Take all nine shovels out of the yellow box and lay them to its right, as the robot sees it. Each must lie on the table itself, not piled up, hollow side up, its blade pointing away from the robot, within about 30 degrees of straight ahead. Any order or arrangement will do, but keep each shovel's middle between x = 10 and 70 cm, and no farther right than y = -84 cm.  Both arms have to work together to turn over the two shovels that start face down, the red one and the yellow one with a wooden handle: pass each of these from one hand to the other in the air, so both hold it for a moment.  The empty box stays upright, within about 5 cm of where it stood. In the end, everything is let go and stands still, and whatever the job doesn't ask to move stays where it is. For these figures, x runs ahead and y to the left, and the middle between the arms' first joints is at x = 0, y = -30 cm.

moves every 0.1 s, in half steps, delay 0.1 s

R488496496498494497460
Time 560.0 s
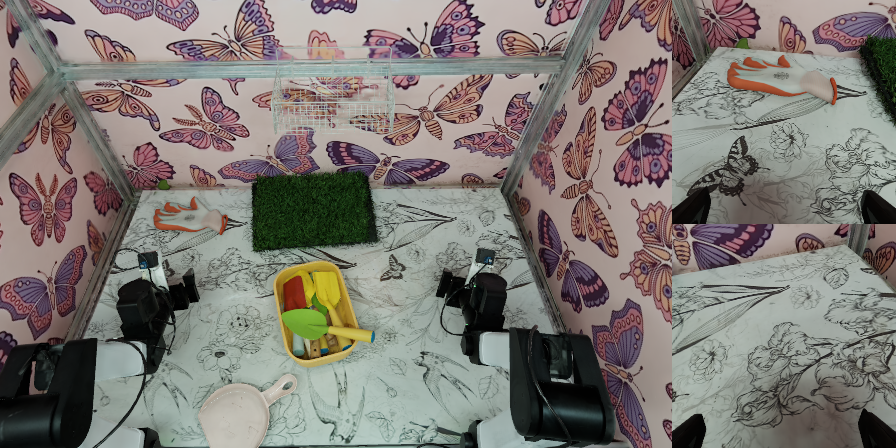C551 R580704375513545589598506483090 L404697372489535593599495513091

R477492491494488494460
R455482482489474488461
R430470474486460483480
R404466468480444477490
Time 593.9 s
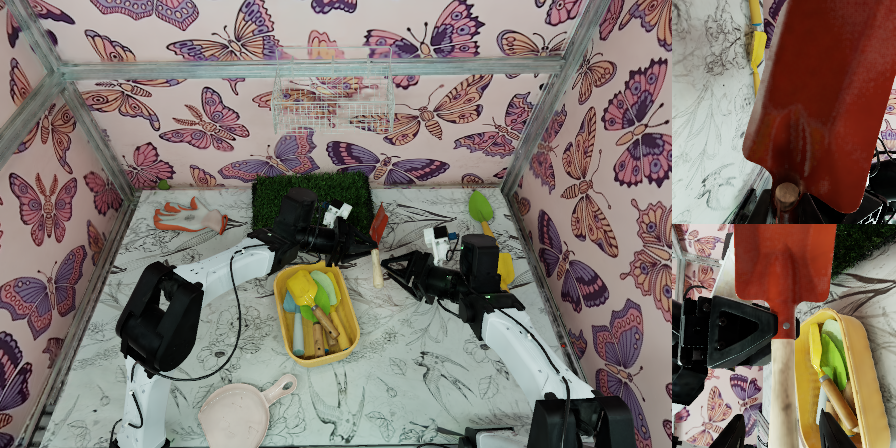C551 R526676360420536547543590505044 L521676375596528504528404504016

R477508527504508502500
R492504520504508502500
R499504513501508502500
R503504508501506502500
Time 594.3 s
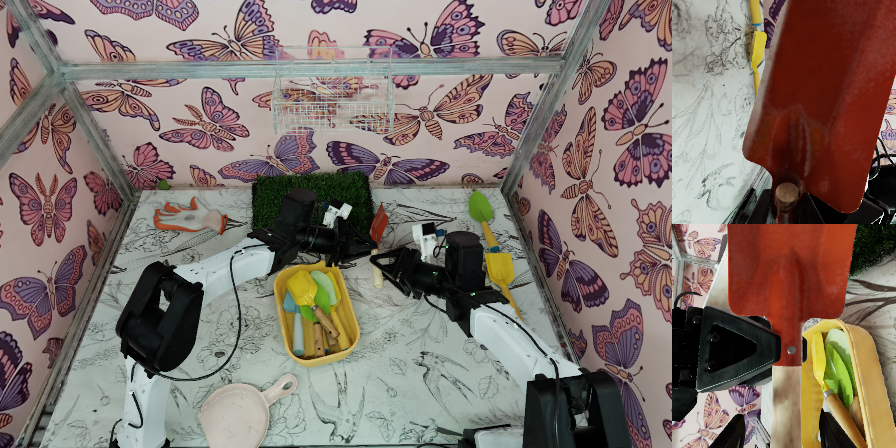C551 R522677363420535549543590506044 L521676374596529504528404504016

R503504505
R504506502
R503506501
R503508501
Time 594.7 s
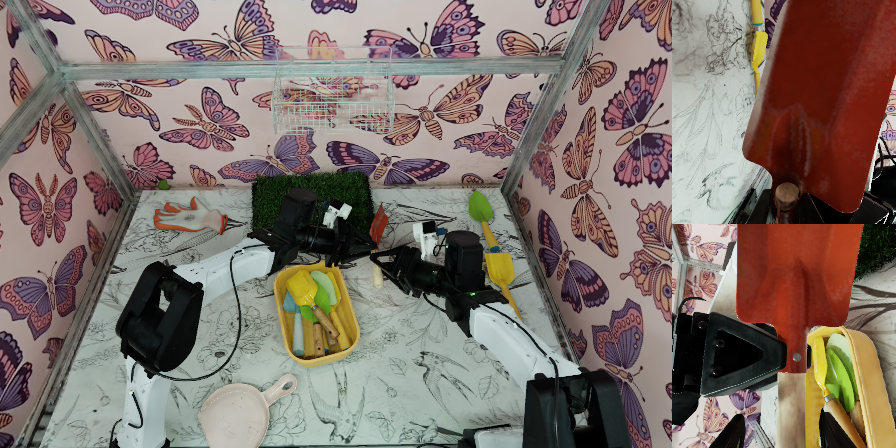C551 R522676364421534550543590507044 L521677375596529504529404504016

R502508499
R502506499
R502504499
hold
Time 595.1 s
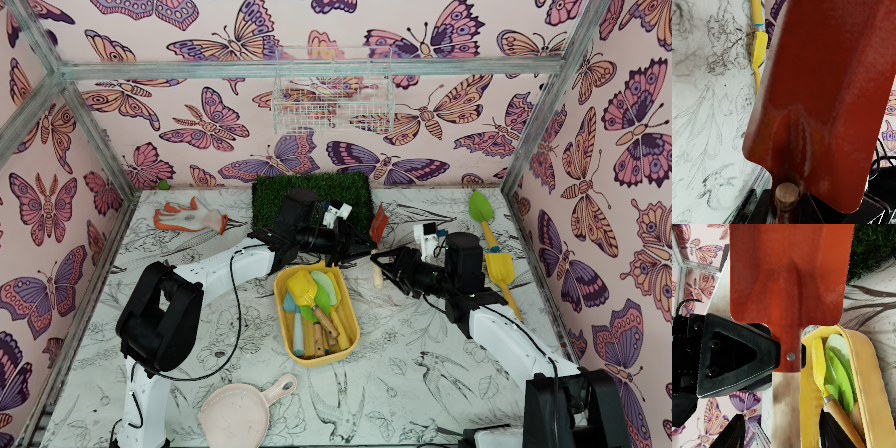C551 R522677364421534551543590506044 L521677375596529505529404504016

hold
hold
R500500500500500500460
R500500500500500500460
R500500500500500500478
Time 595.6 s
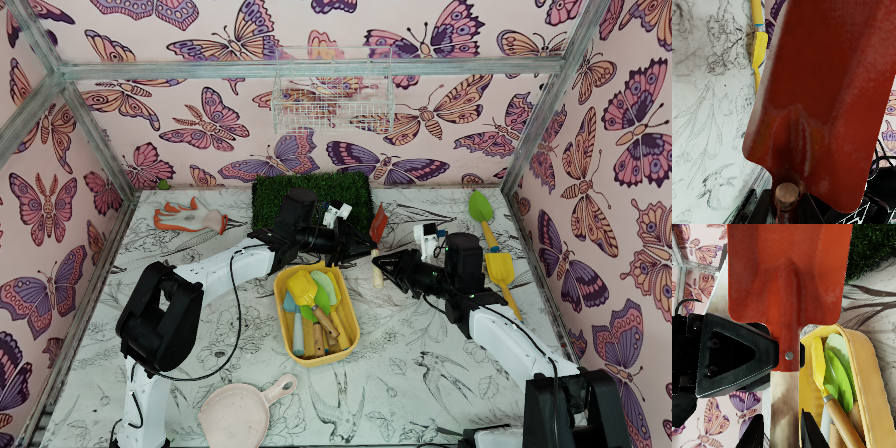C551 R522677364421534551543590505019 L521677375596529505529404504016

R500500500500500500484
R500500500500500500484
R500500500500500500484
L500500500501500502521
L498500501501500502521
L498500501500500500517
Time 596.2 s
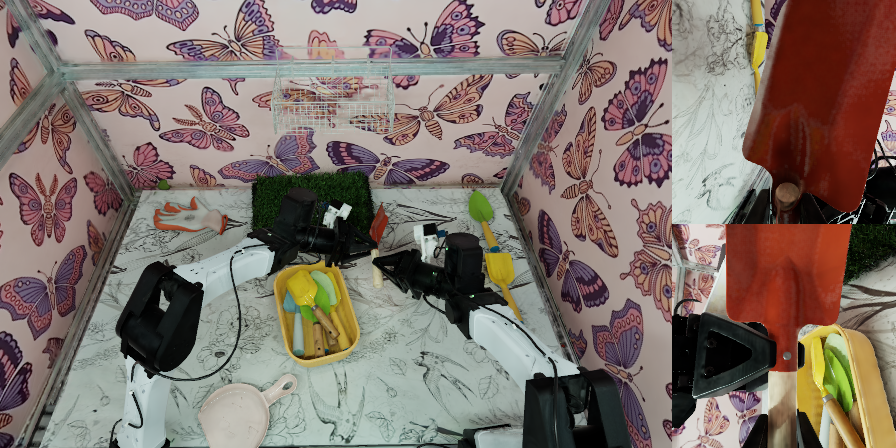C551 R522677364421534551543590505016 L521677375596529505529404505027

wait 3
R512494492 L484494498
R525488483 L468490499
R539488486 L442484495
R549486491 L420474491
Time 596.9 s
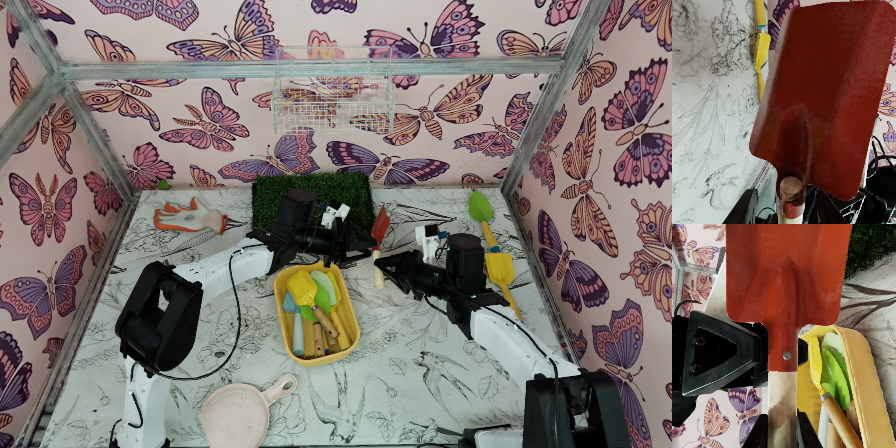C551 R524678363422535551543590503016 L519678375595530505530405505036

R548494504501492487490 L424470483503502501500
R543496515501490473490 L437474477
R559504545501486454490 L458490470499498513500
R579522565498486439490 L468506471493492526500
